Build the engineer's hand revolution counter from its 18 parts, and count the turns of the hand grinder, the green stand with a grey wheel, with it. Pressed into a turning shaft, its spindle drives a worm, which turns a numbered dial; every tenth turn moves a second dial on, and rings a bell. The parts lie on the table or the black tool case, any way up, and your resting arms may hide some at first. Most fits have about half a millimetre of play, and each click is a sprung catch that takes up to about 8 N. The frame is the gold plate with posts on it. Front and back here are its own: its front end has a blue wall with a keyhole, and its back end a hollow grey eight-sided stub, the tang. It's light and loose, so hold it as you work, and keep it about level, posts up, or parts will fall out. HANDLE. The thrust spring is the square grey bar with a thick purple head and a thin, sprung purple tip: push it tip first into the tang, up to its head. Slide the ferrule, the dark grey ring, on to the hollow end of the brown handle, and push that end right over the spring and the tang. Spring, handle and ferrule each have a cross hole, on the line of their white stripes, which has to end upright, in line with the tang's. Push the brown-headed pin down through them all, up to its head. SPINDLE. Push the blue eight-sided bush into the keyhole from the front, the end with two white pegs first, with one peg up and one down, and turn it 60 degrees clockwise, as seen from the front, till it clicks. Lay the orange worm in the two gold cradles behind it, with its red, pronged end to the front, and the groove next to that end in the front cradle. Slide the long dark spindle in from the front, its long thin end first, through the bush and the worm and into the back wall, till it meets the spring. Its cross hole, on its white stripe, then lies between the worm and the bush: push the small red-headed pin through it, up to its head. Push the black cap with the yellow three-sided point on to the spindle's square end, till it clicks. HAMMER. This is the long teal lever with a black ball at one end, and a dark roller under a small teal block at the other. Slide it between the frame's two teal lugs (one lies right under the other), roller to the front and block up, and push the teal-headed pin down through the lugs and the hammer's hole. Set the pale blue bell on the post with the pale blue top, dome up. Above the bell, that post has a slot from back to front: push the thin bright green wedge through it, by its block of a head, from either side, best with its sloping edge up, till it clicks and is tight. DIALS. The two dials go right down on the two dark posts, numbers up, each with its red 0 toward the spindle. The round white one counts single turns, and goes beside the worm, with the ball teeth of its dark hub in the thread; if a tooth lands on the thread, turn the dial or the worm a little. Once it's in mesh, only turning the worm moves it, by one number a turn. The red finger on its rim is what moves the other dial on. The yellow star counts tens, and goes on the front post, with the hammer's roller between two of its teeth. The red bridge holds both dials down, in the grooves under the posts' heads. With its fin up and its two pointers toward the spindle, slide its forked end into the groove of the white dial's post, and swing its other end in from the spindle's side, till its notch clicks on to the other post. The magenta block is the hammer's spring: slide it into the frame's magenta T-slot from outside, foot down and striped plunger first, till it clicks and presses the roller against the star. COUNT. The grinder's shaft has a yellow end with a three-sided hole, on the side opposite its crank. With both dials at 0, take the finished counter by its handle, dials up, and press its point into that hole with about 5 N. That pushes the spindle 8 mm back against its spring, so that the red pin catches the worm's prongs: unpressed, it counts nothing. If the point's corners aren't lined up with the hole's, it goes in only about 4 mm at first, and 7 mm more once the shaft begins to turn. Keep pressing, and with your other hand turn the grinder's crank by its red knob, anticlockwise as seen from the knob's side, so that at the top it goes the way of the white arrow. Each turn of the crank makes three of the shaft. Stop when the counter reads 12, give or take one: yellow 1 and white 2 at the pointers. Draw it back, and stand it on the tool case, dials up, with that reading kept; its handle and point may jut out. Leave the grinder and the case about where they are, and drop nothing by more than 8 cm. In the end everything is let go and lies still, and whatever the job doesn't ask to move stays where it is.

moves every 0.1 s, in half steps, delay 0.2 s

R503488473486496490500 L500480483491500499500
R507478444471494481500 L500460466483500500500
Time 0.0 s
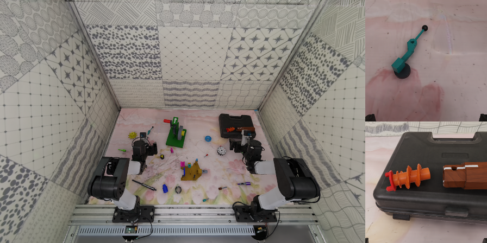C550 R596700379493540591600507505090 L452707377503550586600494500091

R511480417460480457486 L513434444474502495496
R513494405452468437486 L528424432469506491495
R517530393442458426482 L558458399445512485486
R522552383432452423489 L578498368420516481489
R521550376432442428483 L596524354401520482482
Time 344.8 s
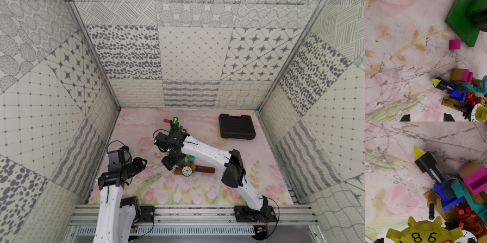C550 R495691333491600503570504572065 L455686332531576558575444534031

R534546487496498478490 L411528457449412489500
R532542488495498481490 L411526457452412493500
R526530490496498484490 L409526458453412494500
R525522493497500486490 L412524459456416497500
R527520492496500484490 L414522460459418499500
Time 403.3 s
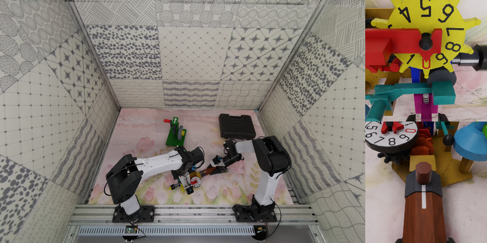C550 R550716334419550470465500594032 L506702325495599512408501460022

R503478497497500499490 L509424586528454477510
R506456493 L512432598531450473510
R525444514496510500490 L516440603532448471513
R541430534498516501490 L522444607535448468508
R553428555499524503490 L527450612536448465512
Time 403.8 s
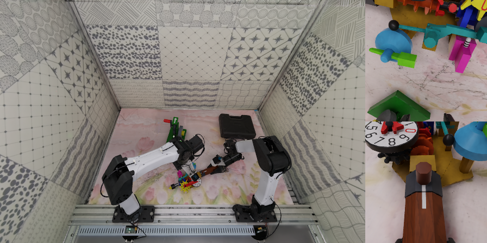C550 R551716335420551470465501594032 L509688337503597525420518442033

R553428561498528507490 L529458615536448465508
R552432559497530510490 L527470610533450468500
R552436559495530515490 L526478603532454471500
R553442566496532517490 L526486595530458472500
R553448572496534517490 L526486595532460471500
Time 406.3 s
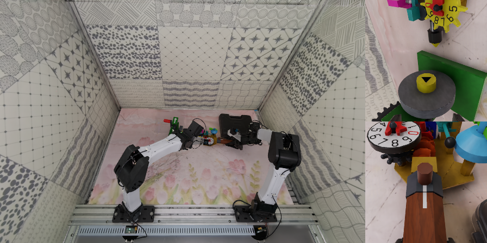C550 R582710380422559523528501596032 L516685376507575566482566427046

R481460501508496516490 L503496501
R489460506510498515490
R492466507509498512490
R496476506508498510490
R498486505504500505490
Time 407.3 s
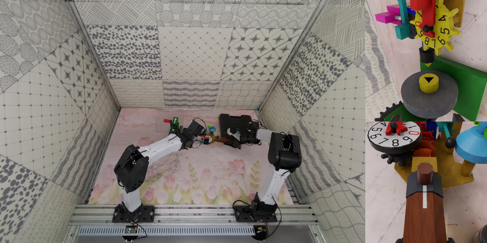C550 R578706380417551522526501596032 L516684377507574567482567428046

R499500503503496501490
R499500503503494503490
R497500503504492505490
R496504501502490506490
R492510497500492506490
R490518495496492506490
R491526493491494505490
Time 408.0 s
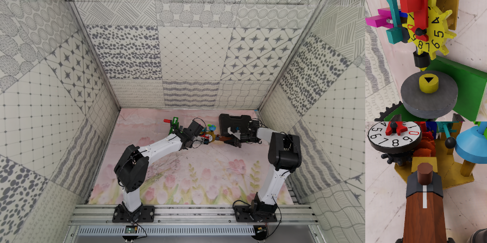C550 R578703381416549523524496597032 L516684377507574567482567428046

R495528493491496504490
R497528493491498504490
R497530493491498504490
R497530493491498504490
R497530493491498504490
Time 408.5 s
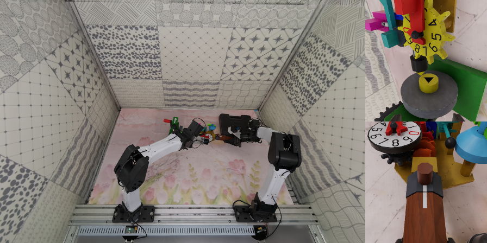C550 R578702382415548522522494597032 L516684377507574567482567428046

R500526494490498502490
R500516494494500500490
R499504498
hold
hold
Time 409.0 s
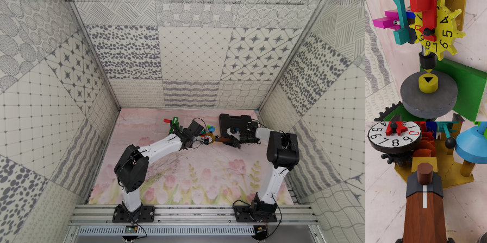C550 R578706381414548520521498598032 L516684377507574567482567428046

R493498498498500501490
R488496496
R482496498
R476496498498498501490
R476496498
R478496500501498502490
R483496500
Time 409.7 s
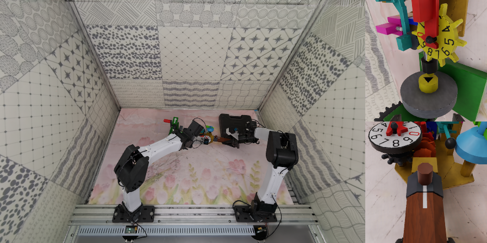C550 R575706381414548518520499598032 L516684377507574567482567428046

R478494500
R474494499501498504490
R474494499
R478494498
R481494496
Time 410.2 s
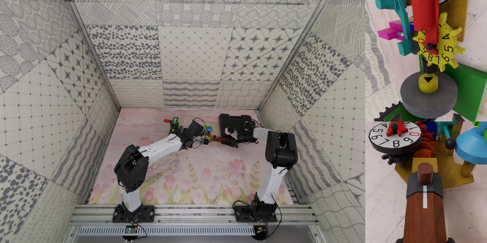C550 R574706381414548518520500598032 L516684377507574567482567428046

R483492496
R483492496
R483492496
R484490498
R486488497
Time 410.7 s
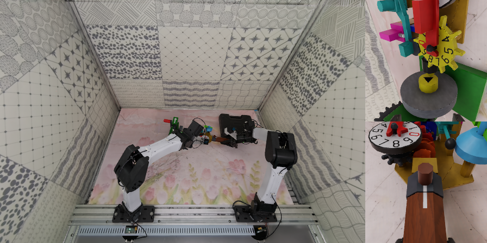C550 R573706381414547518521500598032 L516684377507574567482567428046

R486488497
R486488497
R494488496
R503488497504498499490
R511490496
R519490495
R526484494503500497490
R530478495
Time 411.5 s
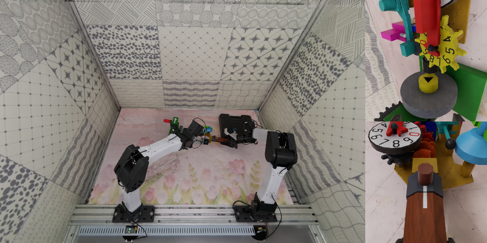C550 R573706381414547518521501598032 L516684377507574567482567428046

R519480499
R508480503
R500480506
R497480510
R498482507
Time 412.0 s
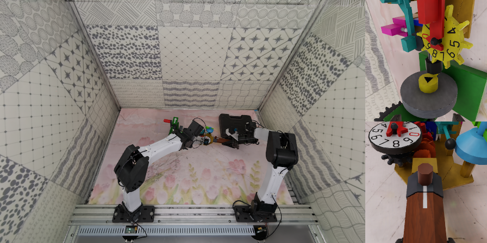C550 R575706379414547517520502598032 L516684377507574567482567428046

R500482506506500498490
R503482507506500498490
R502482506506500498490
R502482506506500498490
R502482506506500498490
R503482507506500498490
R502484506
R502486506
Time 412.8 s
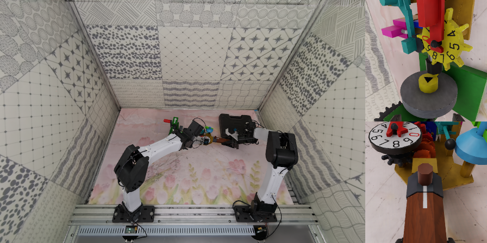C550 R574706380414547517521502598032 L516684377507574567482567428046

R502492506
R501498504
hold
R506506498
R506508498
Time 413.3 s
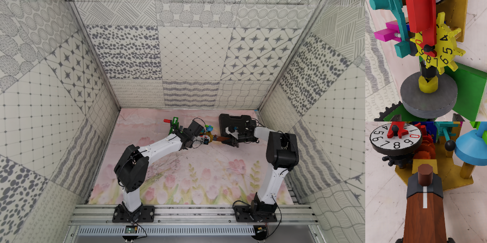C550 R574703381414547518520499598032 L516684377507574567482567428046

R506508498
R506506498
R503506497
R501506497
R501506497
R501506497
R501506497
R501506497
R501506497
R501506497
R501506497
R497504499 L494474451492494497500
R494504500 L489450404484488491500
R493504503 L474438405470472466500
R491502504 L466424427461456442500
R489504506 L453440471452440430500
R488506507 L444464493443434430500
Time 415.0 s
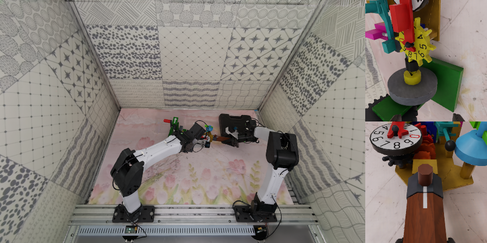C550 R574703381414547518520499598032 L516680367509580560490560421046

R485508506500502500490 L449486496440436431500
R483510506 L459494492438438432500
R482510505499500503490 L466496494436438432500
R481508507 L472496500433438431500
R482508505 L473498502432438434500
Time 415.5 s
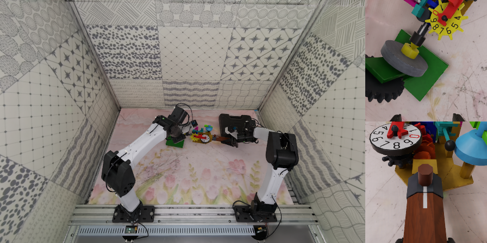C550 R573704381414547519521499598032 L503671370523588542546529416046

R484508504 L473498502430438435500
R486508503 L475494501430438435500
R486508503 L477490502430438435500
R486508503 L477486502429438433500
R488508502 L478484504429440433500
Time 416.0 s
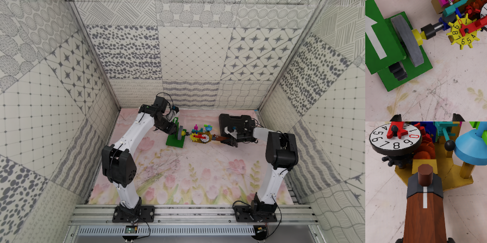C550 R573704382414547519521499598032 L492671376543587524579477443046

R492508501 L477482507428442433500
R494508502 L478480509428444435500
R496506501 L478480510428446433500
R494506502 L478480510428448433500
R494506502 L477478517429450431500
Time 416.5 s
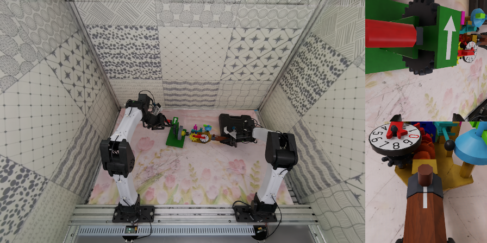C550 R572704382414547519521499598032 L483670382565574515576435494046

R494506502 L473478525428450429500
R494506502 L470484535428454429500
R494506502 L470490544431456430500
R496506501 L476506554444466442500
R494506502 L484518560457474454500
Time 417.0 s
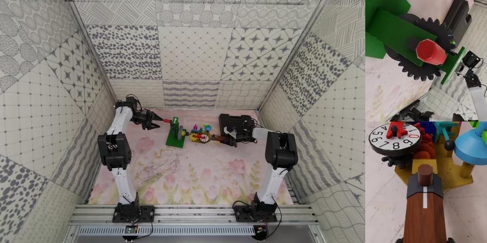C550 R572704382414547519521499598032 L475670388584552516540421546046

R496506501 L496520557473486469500
R494506502 L501520549486494480500
R494506502 L505516541492498486500
R494506502 L506516534494500489500
R496506501 L508508521495500491500
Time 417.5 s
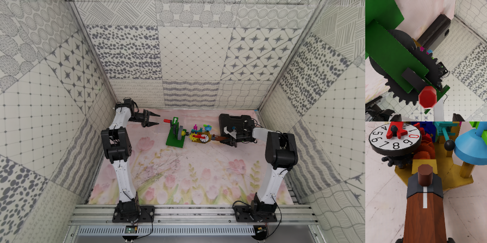C550 R572704382414547519521499598032 L471676400590540519518427566046

R494506502 L505504507495500491500
R494506502 L506498498495502491500
R494506502 L507496495495502491500
R494506502 L507496495495502491500
R494506502 L507500491495502491500
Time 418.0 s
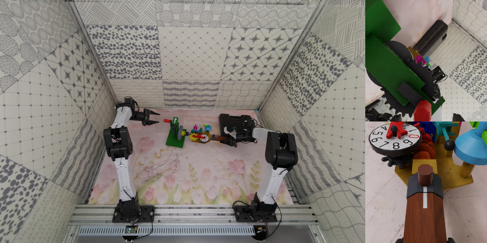C550 R572704382414547519521499598032 L470678404590539520517427566046

R496506501 L505502492495502491500
R494506502 L506504493495502493500
R494506502 L504506494494500496500
R494506502 L503506497
R494506502 L501504497
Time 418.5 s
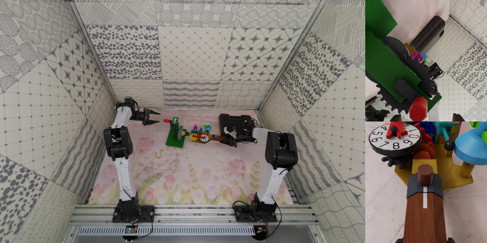C550 R572704382414547519521499598032 L471677404591536519515427567046

R494506502
R494506502
R494506502
R494506502
R494506502
R494506502
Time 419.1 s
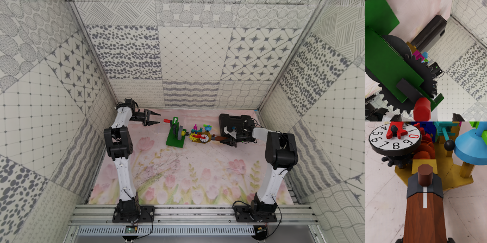C550 R572704382414547519521499598032 L471678403592536518514428568046

R494506502 L514490486503502501500
R494506502 L525486471
R496506501 L537480467
R494506502 L539460474510502503500
R494506502 L534456494517500504500
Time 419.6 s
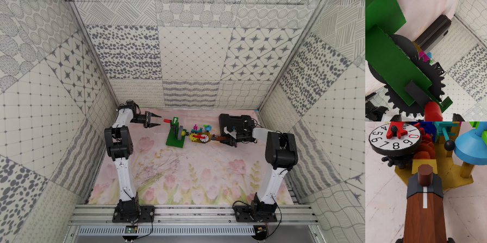C550 R572704382414547519521499598032 L474682400592536516514432571046

R494506502 L527468505515498505500
R494506502 L514480510510498505500
R494506502 L511488511508498503500
R494506502 L510488509508498505500
R496506501 L512490508508498505500
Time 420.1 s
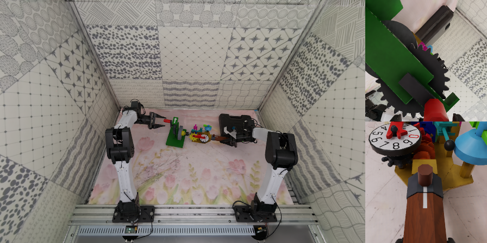C550 R572704382414547519521499598032 L480679398592535515515430570046

R494506502 L515492505507498506500
R494506502 L514490503507498506500
R494506502 L512488504508498505500
R494506502 L508484503508498505500
R494506502 L502478506511498507500
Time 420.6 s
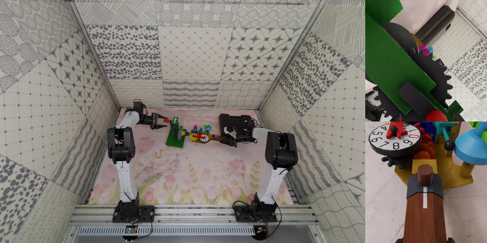C550 R572704382414547519521499598032 L484681398593534515515431570046

R494506502 L498474505511498507500
R496506501 L497476503511498507460
R496506501 L497476503511498507460
R494506502 L496482501507496508475
R498506501 L497486503507498508481
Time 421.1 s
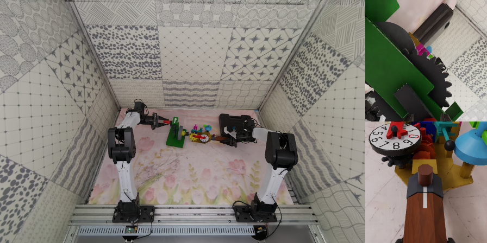C550 R572704382414547519521499598032 L485681399593533515514429569023

R500506500 L497486503507498508481
R500506500 L497486503508498505481
R500504500 L497486503508498505490
L497486503507500502490
L497486503508500499490
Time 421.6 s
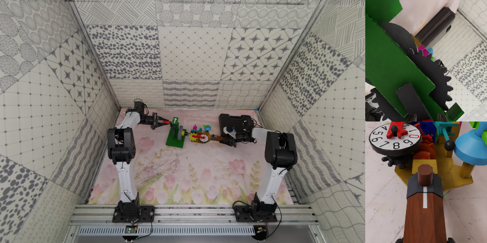C550 R571704382413546519521499598032 L485681398592536516515431570021

L499486503507502497490
L499486503507502497490
L501486502507502497490
L501486502507502497490
L501486502506502498490
L501488502506502498490
R500502500 L503488501506502498490
L503488501
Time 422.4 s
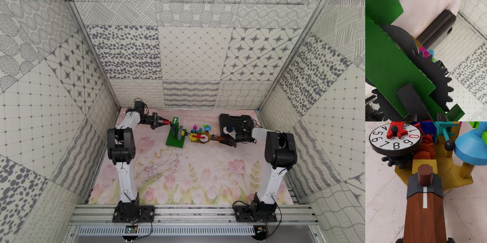C550 R571704382413546519521499598032 L484681398591538516517430570021

L503488501
L501488502
R496500501 L501488502
R494500502 L501488502
R494500502 L503488501
R494500502 L503488501
R494500502 L501490502
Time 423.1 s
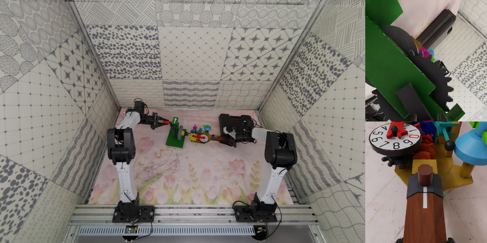C550 R571704382413546519521500598032 L484681398591538516517429569021

R494500502 L501490502
R494500502 L501490502
R496500501 L503490501
R496502501 L503490501
R498502501 L503490501
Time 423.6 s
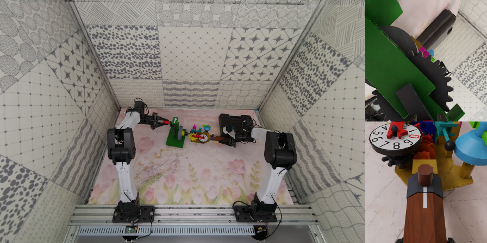C550 R570704382413546518521500598032 L484681399591538517517429569021

L503490501
L500490500
L502492499
L502490499
L502492499
R500502500 L502492499
L501490513506500498490
L497488525512500498490
L497510542510498503490
L494532558508496505490
L493554556500494506490
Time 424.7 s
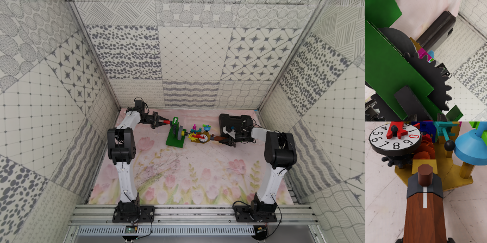C550 R570704382413546518521500598032 L485681400590539517518429568021

L493574548492494507490
R500502500 L495592536486494508490
L495608527481494507490
R499502498 L494620513477494507490
R497502499 L495634504472494506490
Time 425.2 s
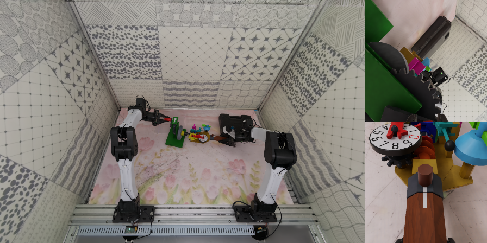C550 R570704382413546519521499598032 L486682406590539518519427566021

L496642491469494503490
R497500499 L497648480467496502490
R496500500 L497646475465496503490
R496498501 L496644472459494505490
R496498501 L494644472456494508490
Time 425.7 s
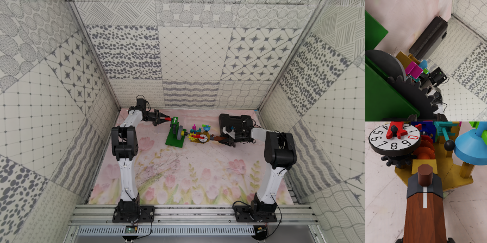C550 R570705382413546519521500598032 L486683407592536519517423561021

R496498501 L494646472453492511490
R496498501 L494644472451492512490
R496498501 L494644472451492512490
R496498501 L493642471451492512490
R496498501 L493640458452494510490
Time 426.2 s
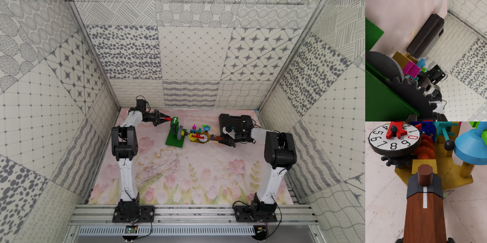C550 R570705382413546519521500598032 L486683408593533519516421559020

R496498501 L492638456451494512490
R496498501 L494636455449494513490
R496498501 L493636453444492515490
R496498501 L493636453444492515490
R496498501 L490634452442492516490
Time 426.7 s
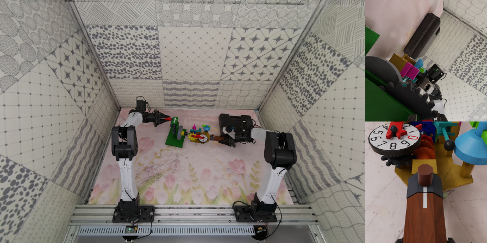C550 R570705382413546519521500598032 L486684409594529520514418555020

R496498501 L490634452440492516490
R496498501 L492634452440492516490
R496498501 L492634452440492516490
R496498501 L492634452440492516490
R494498502 L490634452440492516490
R494498502 L490634452440492516490
R496498501 L490634452440492516490
R496498501 L492634452440492516490
R496498501 L500500500500500500490
R496498501
R496498501 L500506500
R496498501 L501508497
R496498501 L500508496488498502490
R496498501 L500510494479498506490
L497512493471496509490
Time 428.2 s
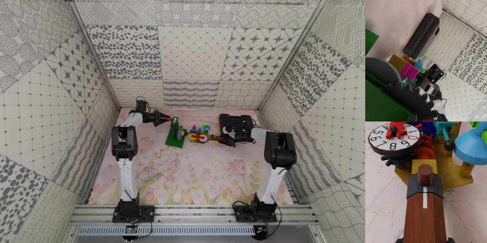C550 R570705382413546519521500598032 L486684409594529520514417554020

L497516493468494510490
L497518497478496509490
L496520501485496506490
L498522505489498506490
L498522507493498505490
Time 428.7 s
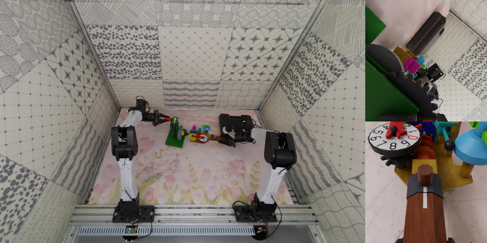C550 R570705382413546519521501598032 L486682407593533517515425564020

L498522507493498505490
R496498501 L498522507495498504490
R496498501 L498522507495498504490
R496498501 L498520507
R496498501 L498520505
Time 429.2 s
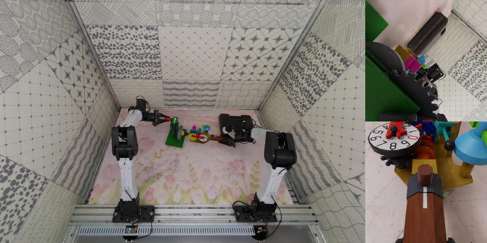C550 R570705382413546519521501598032 L486682407593534516515427566020

R496498501 L497518503
R496498501 L499516503
R496498501 L499516503
R496498501 L496516501
R496498501 L498514501
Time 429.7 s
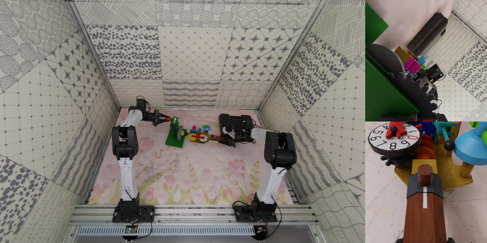C550 R570705382413546519521501598032 L486683407593534516515427566020

R496498501 L497514499
R496498501 L497512499
R496498501 L497512499
R496498501 L497512499
R496498501 L497512499
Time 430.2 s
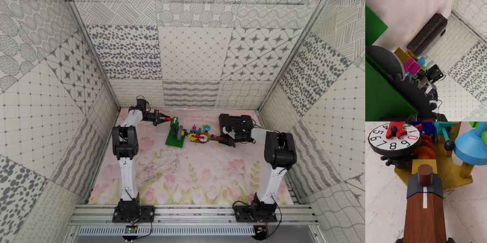C550 R570705382413546519521501598032 L486683407593534517515427566020

R496498501 L497510499
R496498501 L499510498
R496498501 L499510498
R496498501 L499510498
R496498501 L499508498
L499508496
L499508496
L499508498
R496498501 L500502494
L501498491496502501490
R496498501 L500492489
L502486489496504500490
R496498501 L501482487496504500490
L502478482
L501474480499504498490
L502470478501506497490
L503466475500506496490
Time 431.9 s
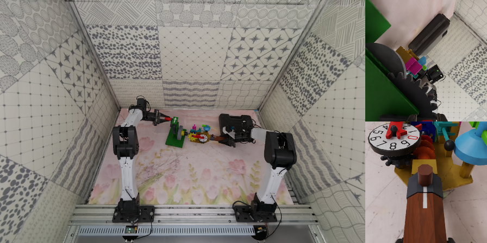C550 R570705382413546519521501598032 L486683407592535515516429569020

R498498501 L503466475502506495490
L503468473502506495490
L501468468502506495490
L501470463500506496490
L501470457499504496490
